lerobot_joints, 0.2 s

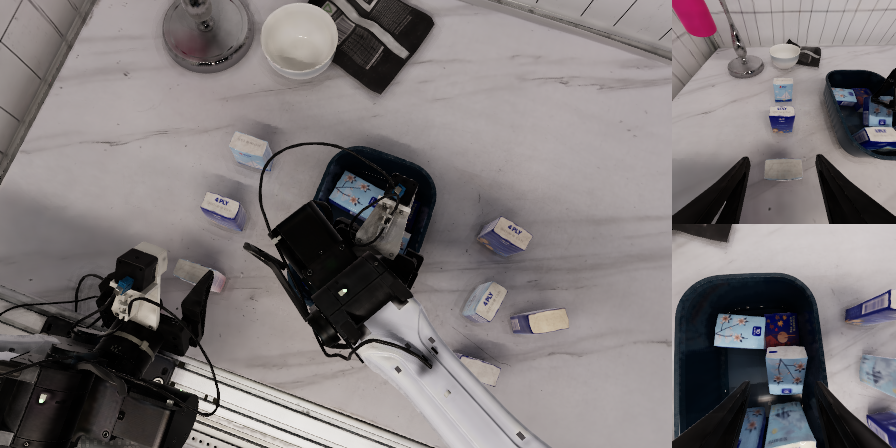R joints 58 109 79 -50 29 62, 274 -16 88, 50 -11 -86, -12 -99 6, 64. L joints -86 45 27 -66 -59 -83, 153 210 129, 86 0 -50, 0 -100 1, 69. Camera 145 0 751, 20 7 -98, 34 -94 0
{"right_j1.pos": 57.8, "right_j2.pos": 108.8, "right_j3.pos": 79.5, "right_j4.pos": -50.0, "right_j5.pos": 28.6, "right_j6.pos": 61.8, "right_grip.pos": 72, "left_j1.pos": -85.6, "left_j2.pos": 44.8, "left_j3.pos": 26.8, "left_j4.pos": -66.0, "left_j5.pos": -59.4, "left_j6.pos": -82.8, "left_grip.pos": 77}

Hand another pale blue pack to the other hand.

{"right_j1.pos": 56.8, "right_j2.pos": 109.4, "right_j3.pos": 78.9, "right_j4.pos": -48.3, "right_j5.pos": 28.5, "right_j6.pos": 60.1, "right_grip.pos": 72, "left_j1.pos": -85.6, "left_j2.pos": 44.8, "left_j3.pos": 26.8, "left_j4.pos": -66.0, "left_j5.pos": -59.4, "left_j6.pos": -82.8, "left_grip.pos": 78}
